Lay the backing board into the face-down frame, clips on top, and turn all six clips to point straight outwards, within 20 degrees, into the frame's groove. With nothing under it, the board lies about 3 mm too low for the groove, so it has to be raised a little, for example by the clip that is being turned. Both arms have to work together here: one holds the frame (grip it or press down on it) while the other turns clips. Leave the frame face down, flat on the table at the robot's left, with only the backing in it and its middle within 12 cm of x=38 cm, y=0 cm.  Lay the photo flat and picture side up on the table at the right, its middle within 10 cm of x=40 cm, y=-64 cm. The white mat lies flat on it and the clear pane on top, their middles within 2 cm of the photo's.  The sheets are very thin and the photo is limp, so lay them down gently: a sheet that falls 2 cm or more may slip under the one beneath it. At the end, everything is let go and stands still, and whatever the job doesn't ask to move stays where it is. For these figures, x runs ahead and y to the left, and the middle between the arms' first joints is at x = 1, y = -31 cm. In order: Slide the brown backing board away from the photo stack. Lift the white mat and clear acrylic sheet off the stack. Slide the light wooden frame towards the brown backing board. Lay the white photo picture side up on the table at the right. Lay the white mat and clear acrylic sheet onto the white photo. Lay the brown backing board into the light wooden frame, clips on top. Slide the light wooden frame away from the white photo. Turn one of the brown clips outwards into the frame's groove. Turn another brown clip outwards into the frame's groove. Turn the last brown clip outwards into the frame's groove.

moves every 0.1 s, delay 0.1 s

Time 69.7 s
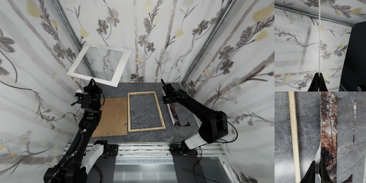C551 R574668356520590540597477504009 L427595353470472591488406468002

R494547503500503498492
R497547504500503498492
R499541504
R504540503
R511545501498503497492
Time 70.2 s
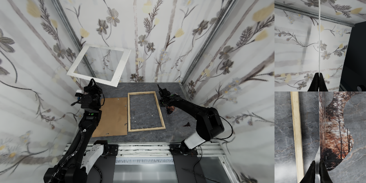C551 R570680356519589542598478503009 L427595353470472591488406468002

R514542498496503497492
R510526501498501497492
R507519504
R506520502
R507523498497500497492
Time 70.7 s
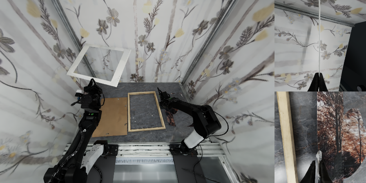C551 R573690357520589541597478501009 L427595353470472591488406468002

R507523497496500497492
R507522496496500497492
R507521497496500498492
R507522496496500498492
R506520496496500498492
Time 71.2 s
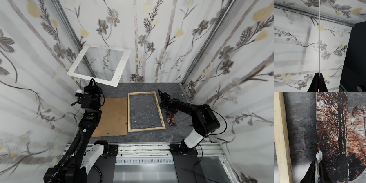C551 R575693357520588542597477500009 L427595353470472591488406468002

R504517495496499498492
R503515495496499498492
R503514495496499498492
R503513495495500498492
R503513495495500498492
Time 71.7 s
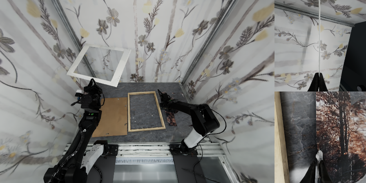C551 R575695357520588542597477500009 L427595353470472591488406468002

R502511495496500498492
R502507497497500498492
R501503498
R501501498
hold
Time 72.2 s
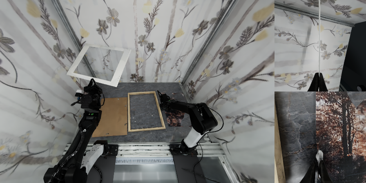C551 R576698356521589539597476501009 L427595353470472591488406468002

hold
hold
hold
hold
R500499502
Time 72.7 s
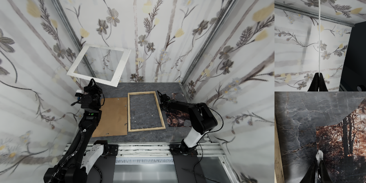C551 R576698356522590538597476502009 L427595353470472591488406468002

R500498502
R500499502
R500498502
R499499502
R499499502
R499499502
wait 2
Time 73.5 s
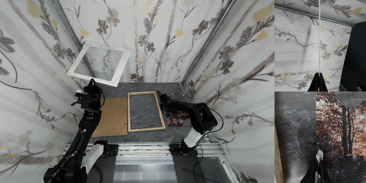C551 R576698356523589539597475501009 L427595353470472591488406468002

hold
hold
R500500500500500501522 L510512502497507502499
R500500500500500501522 L520524503494514504499
R500486500500500501517 L529536505491520506499
R500472500 L534544505489524506499
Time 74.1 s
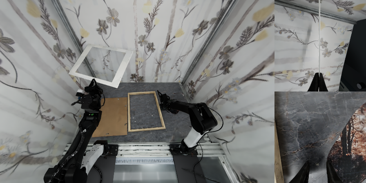C551 R576698356523590538597475501029 L430597354476473593488405470002

R509466500 L536545505488525507499
R519464499500500502500 L538544505489525507499
R520473496 L531534503491519505499
R526484495498499503492 L531532502492517505499
R531492495497497504492 L532531502492515506498
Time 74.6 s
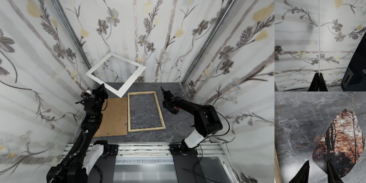C551 R582689357524590538597475498028 L441609355503483598487402483002

R536494496497497505500 L534536503492515507499
R540494495498497505494 L540538503492516508499
R538496494498495505494 L542538503492516508499
R536498494498494505500 L543534501494515508498
R522499494498494505500 L530523500497511507499
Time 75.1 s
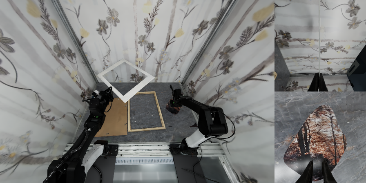C551 R600688358521592534598479496017 L455619357523492597490401494002

R521498495499494505494 L530523499498510507499
R523498497499494505494 L533523500498510507499
R531498498498495505500 L541527500498512508499
R525497499499496504500 L531524499498509507499
R524498501499495505500 L529523499498509507499
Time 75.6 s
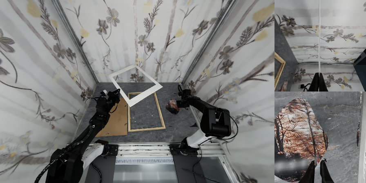C551 R615687356518593532598482496011 L469626357538498593496400500002

R524501500498494506500 L532522499499510507498
R530502501497494506500 L540525499498512508499
R524501500498496505500 L532521499499510507499
R522504500499495505489 L531517499500510506499
R522506499499494505489 L533513500501510506499
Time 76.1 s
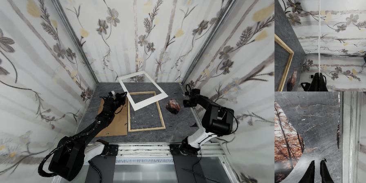C551 R629687357516594530599485496006 L481636357549506587503400505002

R528509500499495506500 L541515500501512506498
R523507500499496505500 L533508499501510505499
R520509501500495504500 L533504500503509505499
R519512501500495504500 L535502500504508504499
R524515502501495504500 L542507501503509505499
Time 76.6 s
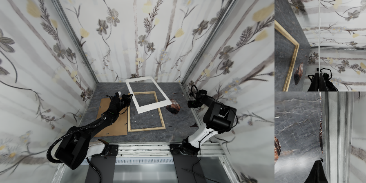C551 R641691356513595528599487497000 L494643357559513580510401509002

R519512502501496503500 L531507501502506504499
R514510503502496502500 L529506502503504504499
R507508505503496502500 L532504503504504504499
R507510507504496502500 L541506503504505504499
R504508506503496502500 L531505502503504503499
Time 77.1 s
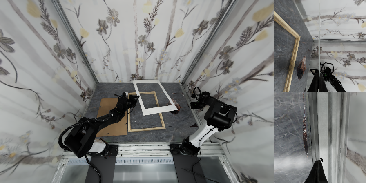C551 R649696355511596526599489498000 L509648357566517573515402509002

R503508505503497502500 L529506502503502503499
R499507506503497502500 L531505502504501503499
R498508506504497502500 L540506502504502503499
R497507505503498502500 L532504501504502503499
R495507503503498503500 L530506502503501503499
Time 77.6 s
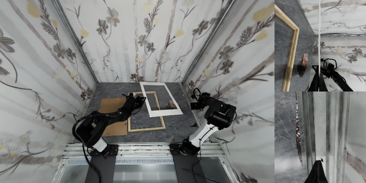C551 R651699356512596527599488499000 L523654356570520568520402508002

R493508501502498503500 L531506503503501503499
R492510500501498504500 L539508504503501503499
R491510498501498504500 L531508500503502503499
R489510497500498504500 L531509500502501503499
R488508497500498504500 L532509501502501504499
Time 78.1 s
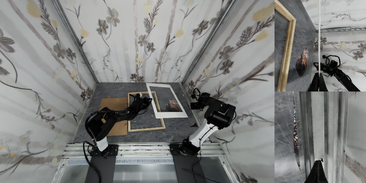C551 R651700357513595528599487499000 L537658356573521565523403507002

R488507498500498504500 L539510503503501504499
R489507497501498504500 L531511500502502504499
R489507497501498504500 L529517499501502505499
R489506497500498504500 L531520500500501506499
R490505498501498504500 L536520501500501506499
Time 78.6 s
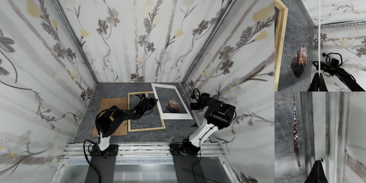C551 R651701357512595528599487499000 L550660356574521563524403504002

R490504499501498504500 L539524498500502507499
R491504499501499503500 L539527497500503507499
R494501500 L527524499499501507499
R497499501 L522526500499500507499
R496499501 L519525499500500506498
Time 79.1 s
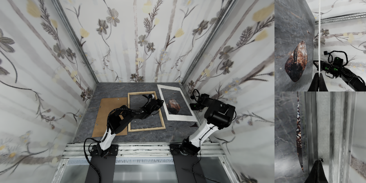C551 R650702357510595529599489500000 L565666356576523561526404503002

R494500499 L519522497500501505498
R493501496498500503500 L519524493500501505498
R493501496498500503500 L518520493500501503498
R499499497 L515516496
R499499497 L508513500
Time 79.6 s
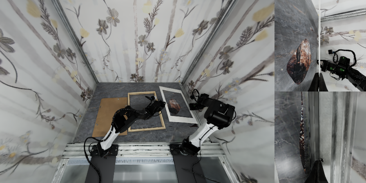C551 R649702357510595530599490501000 L571673355576525560529404503002

R499499497 L505512502
R499499498 L506510501
R499499499 L508509501
R500498499 L508510500
L508510499
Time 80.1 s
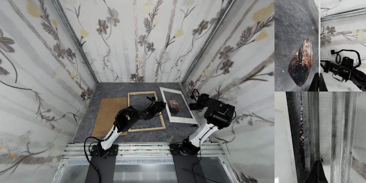C551 R649702357510595530599490500000 L573676356575526560530405504002

L507510499
L506507499
L504506499
L503506499
L502506499
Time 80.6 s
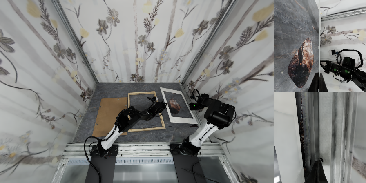C551 R649702357509595529600490500000 L575677356575526560530405503002

L502506499
L502505499
L501504499
L500504499
L500503499
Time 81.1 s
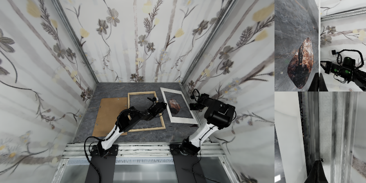C551 R649702357509595529600491500000 L575678356575525561530405503002

L499503499
L499503500
L499503500
L500503500
L499503499
L499503500
L499503500
L500503500
L500503499
L500503499
L499502500
L499502500
L499503500
L499502500
L499502500
L499502500
L500503496
L500503491
L501504488
L501504485
L500506486
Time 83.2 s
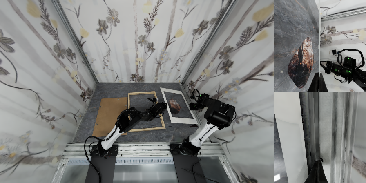C551 R649702356509595529600491500000 L576678355574525562530405502002

L500507488
L501509490
L501511491
L502509491498502501514
L502507492498502501511
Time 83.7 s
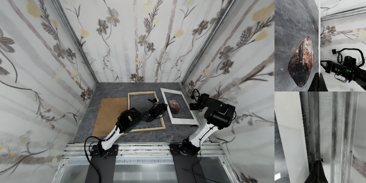C551 R649702356509595529600491500000 L576679353574525563530405502003

L502504492498502501519
L501501494498502501511
L500508496498501505511
L499515496498501509505
L499519496499501513507
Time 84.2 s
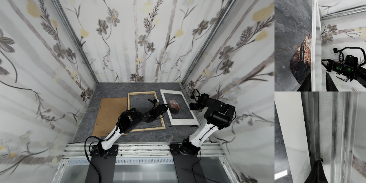C551 R649702356509595529600491500000 L577680352574527562532405503027

L500521497499501515505
L500520498500501516505
L499520499500501516500
L497518499500500517500
L497517499500500517500
